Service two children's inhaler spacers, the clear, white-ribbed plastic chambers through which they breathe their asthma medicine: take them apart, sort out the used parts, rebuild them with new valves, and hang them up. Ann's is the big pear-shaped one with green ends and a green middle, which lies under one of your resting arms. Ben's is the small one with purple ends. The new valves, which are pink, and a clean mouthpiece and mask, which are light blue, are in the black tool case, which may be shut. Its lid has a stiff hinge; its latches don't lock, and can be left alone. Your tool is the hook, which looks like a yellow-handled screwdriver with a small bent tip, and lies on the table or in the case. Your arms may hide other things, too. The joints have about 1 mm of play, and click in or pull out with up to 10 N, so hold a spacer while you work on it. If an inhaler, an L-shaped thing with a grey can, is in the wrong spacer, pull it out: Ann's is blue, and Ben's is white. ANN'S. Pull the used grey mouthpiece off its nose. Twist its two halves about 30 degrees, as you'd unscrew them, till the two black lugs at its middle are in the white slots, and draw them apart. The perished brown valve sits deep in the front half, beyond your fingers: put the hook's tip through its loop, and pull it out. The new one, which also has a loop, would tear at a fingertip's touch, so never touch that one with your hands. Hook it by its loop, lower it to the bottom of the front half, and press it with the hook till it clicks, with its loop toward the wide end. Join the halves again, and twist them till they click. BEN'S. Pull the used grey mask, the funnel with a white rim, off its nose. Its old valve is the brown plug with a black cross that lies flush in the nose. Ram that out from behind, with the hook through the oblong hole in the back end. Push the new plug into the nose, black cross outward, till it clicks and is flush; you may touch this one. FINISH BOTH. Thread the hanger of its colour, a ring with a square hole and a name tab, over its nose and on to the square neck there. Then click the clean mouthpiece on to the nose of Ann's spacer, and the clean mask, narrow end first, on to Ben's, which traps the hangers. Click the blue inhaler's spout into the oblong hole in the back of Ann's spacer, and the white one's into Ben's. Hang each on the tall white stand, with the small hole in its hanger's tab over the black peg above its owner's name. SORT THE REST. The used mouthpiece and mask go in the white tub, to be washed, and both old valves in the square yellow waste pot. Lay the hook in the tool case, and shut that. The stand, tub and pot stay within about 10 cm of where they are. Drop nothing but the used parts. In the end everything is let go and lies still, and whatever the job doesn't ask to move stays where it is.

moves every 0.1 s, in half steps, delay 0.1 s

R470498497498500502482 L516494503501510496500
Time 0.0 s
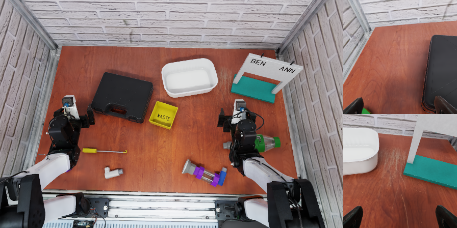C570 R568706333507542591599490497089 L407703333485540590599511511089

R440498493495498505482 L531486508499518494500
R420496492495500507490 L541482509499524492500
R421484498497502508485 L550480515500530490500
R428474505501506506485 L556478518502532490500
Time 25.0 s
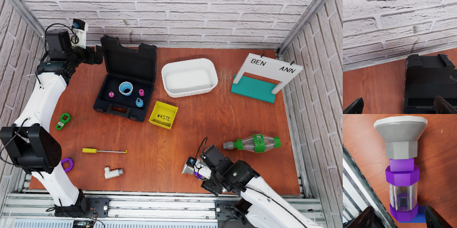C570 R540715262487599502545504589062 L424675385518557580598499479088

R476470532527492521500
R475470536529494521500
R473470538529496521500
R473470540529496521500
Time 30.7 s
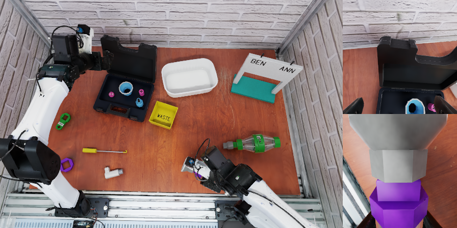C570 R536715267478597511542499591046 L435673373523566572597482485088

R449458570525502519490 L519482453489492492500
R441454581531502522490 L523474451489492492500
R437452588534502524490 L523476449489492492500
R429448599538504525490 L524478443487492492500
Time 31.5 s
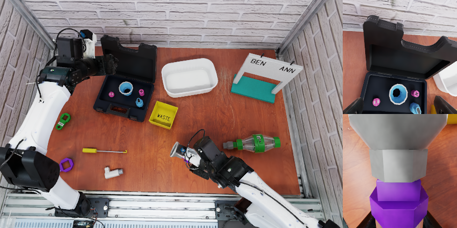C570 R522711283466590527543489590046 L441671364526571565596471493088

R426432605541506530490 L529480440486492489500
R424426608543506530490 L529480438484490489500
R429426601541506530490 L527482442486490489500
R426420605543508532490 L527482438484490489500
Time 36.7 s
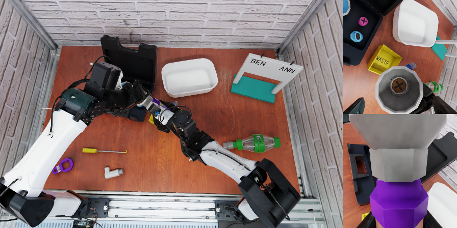C570 R487691330439536571561464570046 L474667327546580539577442528085

L511528520
L509524518
L505518517
L505514515
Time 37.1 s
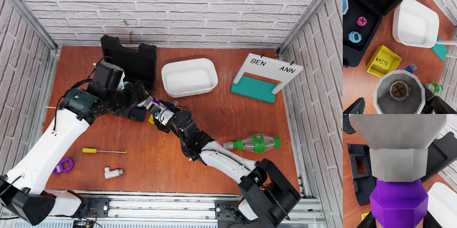C570 R487691330439536571561464570046 L475668327546580538577442528085

L504514513
L504514513
L504514513
L504514511
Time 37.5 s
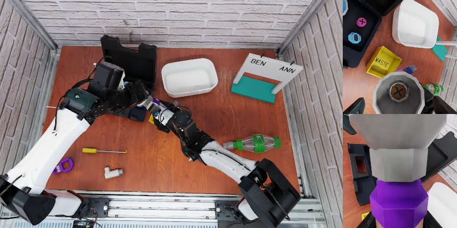C570 R487691330440536571561464571046 L475669328546580539577442528085

L503508507
L501502504
hold
hold
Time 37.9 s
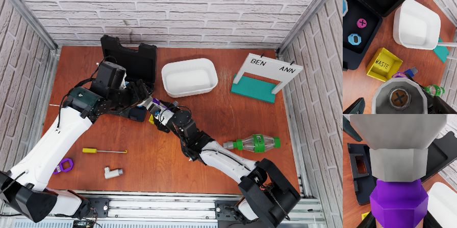C570 R487691330440536571561464571046 L476670329545580539577443528085

hold
L500500500500500500460
L500500500500500500460
L500500500500500500460
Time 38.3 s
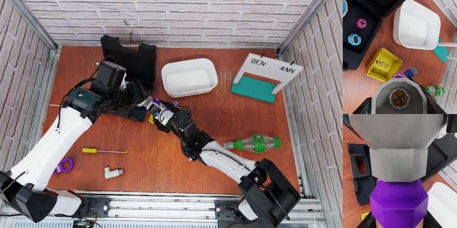C570 R487691330440536571561464571046 L476670329545580539577443528063

L500500500500500500460
L500500500500500500460
L498500500500500500460
R502510498497500495490 L497492504513510498490
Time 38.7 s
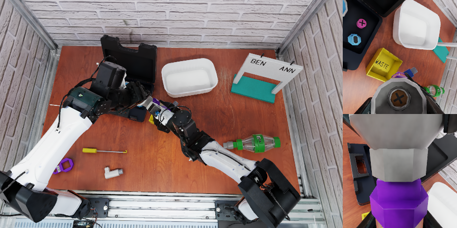C570 R487691330440536571561464571046 L476670329545580539577443528061

R506520499493502493490 L494484509525522496490
R509528497492504490490 L492474509536534494490
R509528497492504490490 L488456510544540494490
R507524497494502491490 L484444509550544495490
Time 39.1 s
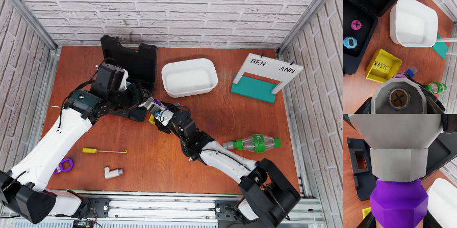C570 R488694330441540570561465571046 L477672329550577539578440518061

R506524499492502490490 L484436509552546493490
R506524499492504490490 L476426508554548491490
R506522499492504490490 L474418510554546491490
R510526500492504490490 L476420508548534492490
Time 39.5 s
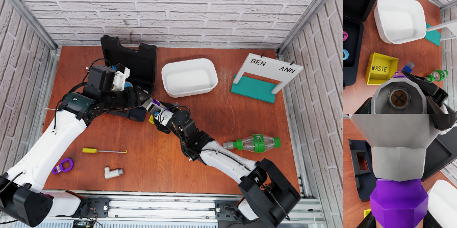C570 R487693329440539570560465572046 L476671329562570536577436492061

R514532501492506488490 L472424507540522493490
R514532501492506488490 L472430507532516494490
R508524499494504491490 L477440502523514494490
R502514500497502495490 L487448494517516495490
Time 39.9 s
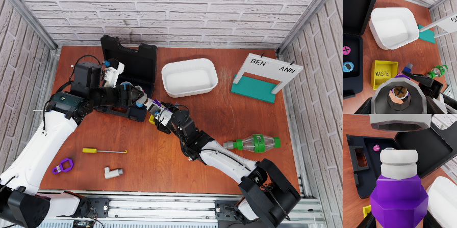C570 R488695329443543570561465571046 L471667330566565539575438478061

R498506502 L490448490513516494490
R496500501 L488450490511516494490
R494500501 L490454490509514494490
R494500501 L494462489507512493490
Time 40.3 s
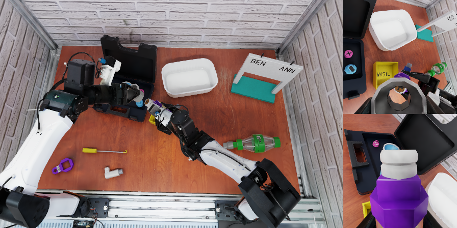C570 R489696329444545570561465571046 L468663330567563538574438472061

R495500503 L500468488507510495490
R495498503 L502470490507508495490
R495494503 L503470492507508495490
R495490503 L503468494507506493490
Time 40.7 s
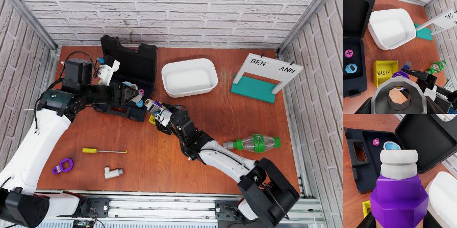C570 R489697329444546570560465571046 L467663330568563537573438472061

R497490504 L503468494507506493490
R497490504 L501472496507504495490
R495490503 L501476496507504497490
R496492501 L501482496
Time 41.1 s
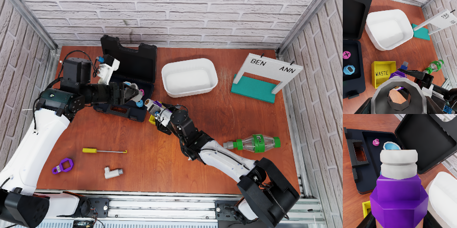C570 R489697329444545570561465571046 L468661329570561537571437469061

R498494502 L499488496
R500496502 L499492496
hold
hold
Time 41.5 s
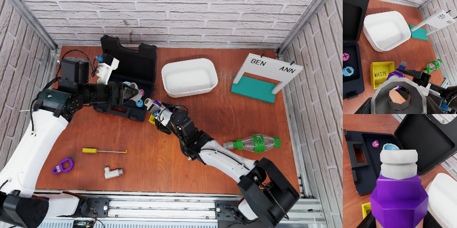C570 R489696330444544570561465571046 L468659329571560537571437467061

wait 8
R512498476501496494490 L518514524504498503490
R527494452504494489490 L535524545509496508490
R541492432507492483490 L551534566514496511490
R538496434505492483490 L545536565512494510490
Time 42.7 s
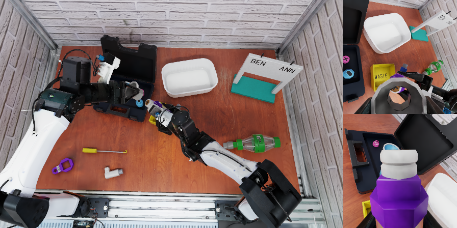C570 R490695328444544570559462571046 L470660331570560539572439465061

R537514429506492481490 L545540567512494510490
R544538427502494478490 L549538568514492511490
R554558414501494474490 L558538575516492511490
R542542436502496480490 L546534559513494508490
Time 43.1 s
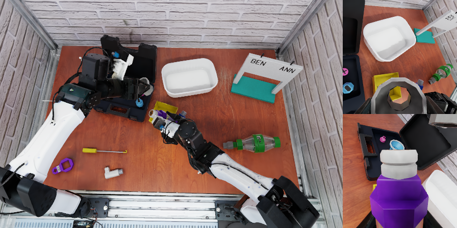C570 R495695318444545569553456572046 L478666338566562541575445462061

R523542439503496482490 L546536559513494506490
R511550437505496483490 L548536559515494507490
R506566422506494481490 L559540569517492509490
R511552441505498483490 L551536556513494508490
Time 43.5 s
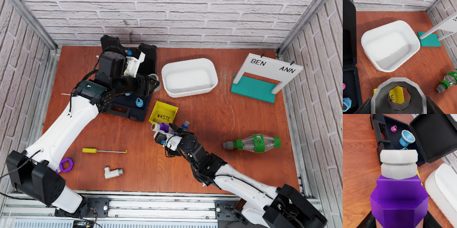C570 R497704305445550567545450574046 L486672346563563545577451459061

R513522472506502491490 L553540554513494508490
R515502497507506497490 L553542558515492507490
R514502499504506499490 L561548568517492507490
R513506494 L545542555513492506490
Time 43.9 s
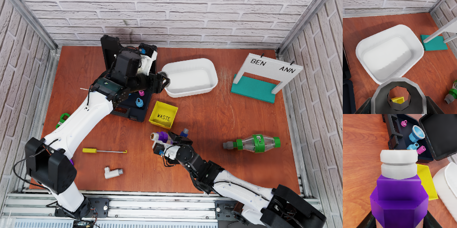C570 R497705303446550568543447573046 L495677352561563549579457457061

R514510492 L550544550513494506490
R514510492 L554544552515494507490
R512510492 L566546561517494507490
R507504495 L550546548513496506490
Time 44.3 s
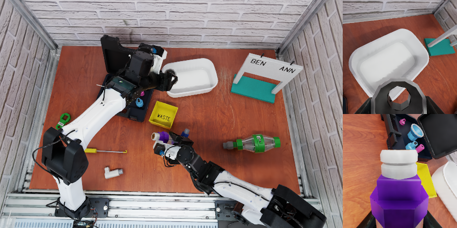C570 R498706302447550569543446573046 L503683358558562553581461456061

R503500496 L551552544513496506490
L552550548515496507490
L559546557519496506490
L557552557517494507490
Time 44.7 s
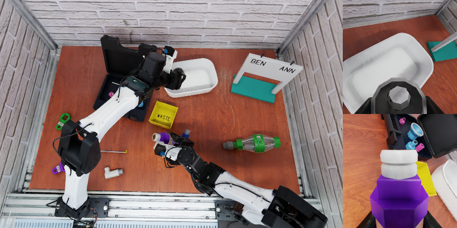C570 R499706302447550569543446572046 L510688363558561555581465454061

L556558549517494507490
L553560546517494507490
L545562543515494507490
L530552536511494506490
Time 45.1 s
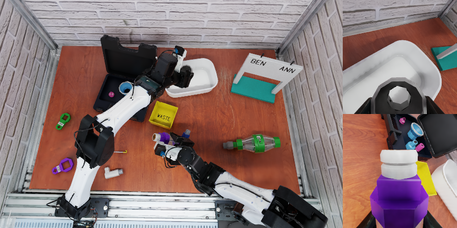C570 R499706302447550569543446572046 L519695369556558559582470452061

L518550526509494504490
L509548518508496503490
L508548514506496501490
L506558509
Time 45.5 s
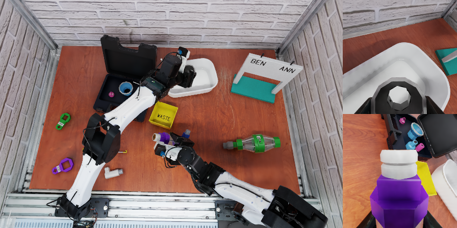C570 R499706302447550569543446572046 L521698372555556562583472452061

L505568505
L504572503499498506490
L504572503499496506490
L504570503499496506490
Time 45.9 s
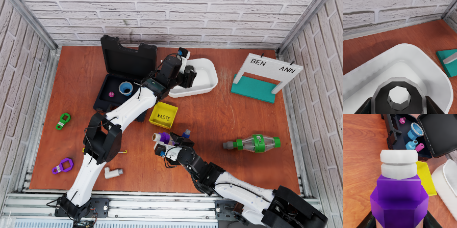C570 R499706302447550569543446572046 L522701372555555562583472451061

L502568502499496506490
L502562502
L502558500
L502554500
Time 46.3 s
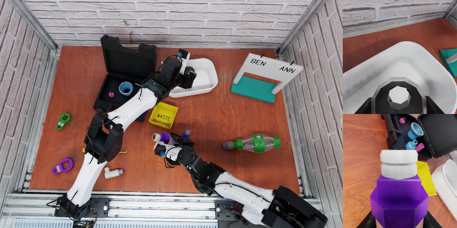C570 R499706302447550569543446572046 L522703373555555563583472452061

L502552500
L502552498
L502552498
L501548496
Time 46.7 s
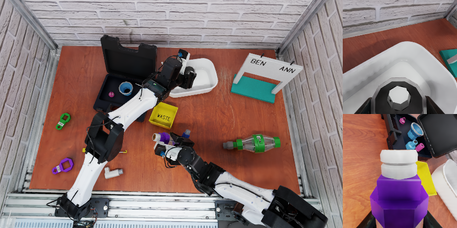C570 R499706302447550569543446572046 L522705373554556563584473452061

L500532498
L500508500
L501490504
L501488504
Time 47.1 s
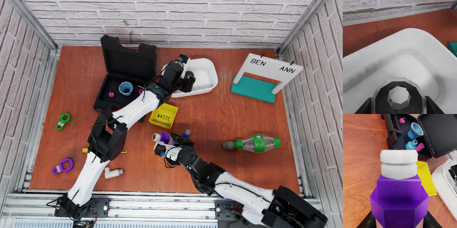C570 R499706302447550569543446572046 L522711372552558563585474453061

L500490502
L500492500
L500492500
L500492500
L500492500
L500494500
L500492500
L500494500
L500494500
L500494500
L500494500
L500494500
R502484498492496513490 L500494498500502498516
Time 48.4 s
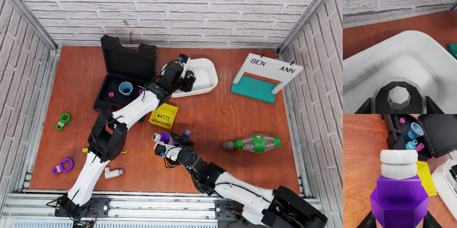C570 R499706302447550569543446572046 L522711373552557563585474453061

R502466498481494527490 L502494498500502498516
R503454496477492537490 L501464496500502498514
R502452498475492538490 L499434494
R497464493476490534490 L497416491
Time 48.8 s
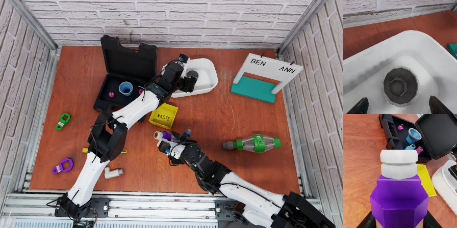C570 R500700302440547565550458576046 L522711372552558562585474453076

R496464489471488535490 L495402481506502489500
R496454489468488541490 L492402468510502479500
R499440492468488545490 L482426452506504477500
R497432493469488549490 L483448448505504474500
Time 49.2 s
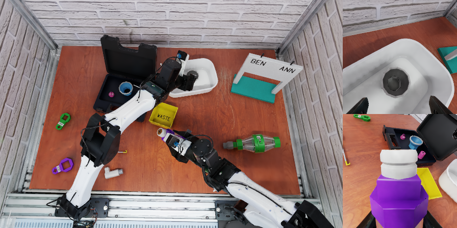C570 R500697301431545557553476582046 L520700369554555563584473452076

R495430495469488549490 L483456446503504474500
R494426497468488551490 L484456444503504472500
R496420499470488552490 L478440443502506466500
R496412501472490552490 L476424443503510460500
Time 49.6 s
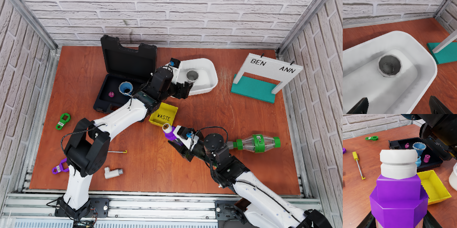C570 R502691301422538549554503584046 L515698358560552561580466451076

R491420503484490542490 L482428462504508464500
R491412504486490542490 L474426465503508462506
R495406507488492547490 L465428457499512459506
R500396510485494552490 L451430444496516457505
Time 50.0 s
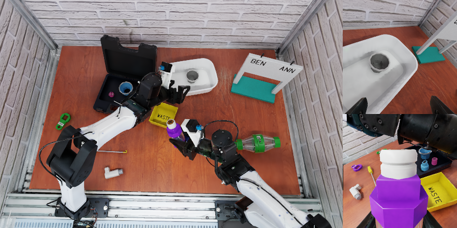C570 R502685300415529543551528582046 L510689348570541558571453448081

R502390511486492554490 L449416446496520453500
R503388507484492556490 L454408451497522449500
R505390505484490556490 L458408450497524449500
R506394503484490556490 L463414447496526453500
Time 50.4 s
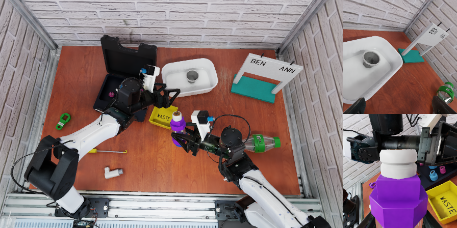C570 R503673302410512541541549576046 L500678341581525552555438445083

R508400501482488554490 L466418441496528455500
R510412500479488551490 L472422430496528457505
R513420498477488551490 L476426418498528457505
R514428499477490547490 L488440408497528463500
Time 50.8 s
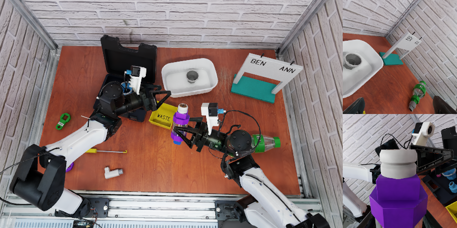C570 R504660302408493538523567570046 L494669332590509543535427442088

R514436499480492543490 L495450404497526469500
R514448501483494536490 L498460418498522475500
R513456504486496530490 L503470415500520480500
R514462511487500528490 L510478412499520484500
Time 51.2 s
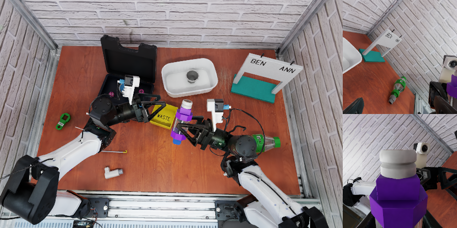C570 R504653301408480535507577563046 L493663320594498534520423440088

R514468513488502524490 L509486414499518486500
R514476515493504517490 L511486415498516487500
R512484512496506511490 L511488419498514487500
R510490514499508506490 L510492421496512489500
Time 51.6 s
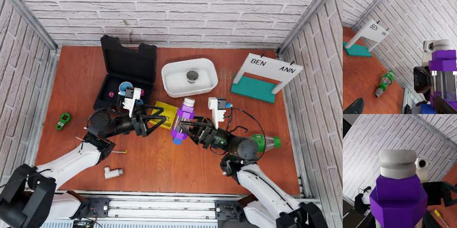C570 R505649301410474534499581559046 L495662306596493525510421439088

R509494516501508504490 L505492448497508491500
R509496516502508502490 L503494462497504493500
R510496514502508502490 L502496468497502493500
R508498514502506502490 L502500468495502495500
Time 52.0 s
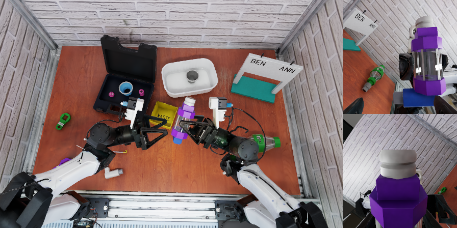C570 R505648301410473535498581558046 L496661297597490520504421438088

R504498509 L503500470495502495500
R503500507 L502498478
L501500482
L501502484496500497500
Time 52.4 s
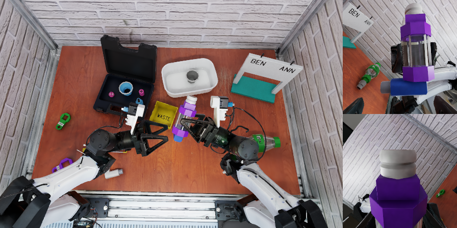C570 R506648303411472537499581559046 L497661293598488518502421439088

L499502486
L499504486
L500504488494500497500
L499502492
